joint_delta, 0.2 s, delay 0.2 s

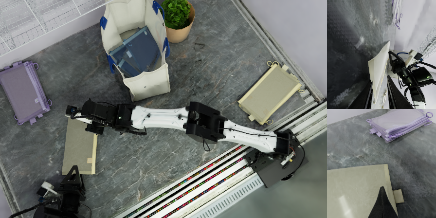R joints 50 157 133 -18 -1 -1, 442 229 18, 47 58 -66, 77 -63 -1, 0. L joints 36 101 10 48 58 -54, 287 334 28, 81 -46 -36, 33 -15 93, 28. Camera 102 87 1010, 22 -13 -97, -51 -86 0

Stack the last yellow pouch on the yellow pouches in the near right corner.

R502507494499493498500 L503551483653550443486
